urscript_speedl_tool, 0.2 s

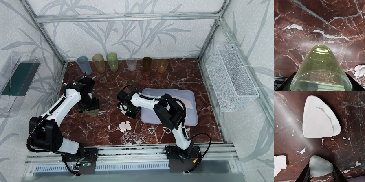R -29 948 373, 2 100 -1, 47 0 89, 36. L -285 841 367, 0 100 -1, 97 0 23, 72. Camera 963, -1 86 51, 100 1 0

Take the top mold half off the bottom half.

speedl(in_tool([0.002, 0.001, -0.002, 0.00, 0.00, 0.00]), a=5) # right
rq_move(191) # right
speedl(in_tool([0.000, 0.000, 0.000, 0.00, 0.00, 0.00]), a=5) # left
rq_move(116) # left
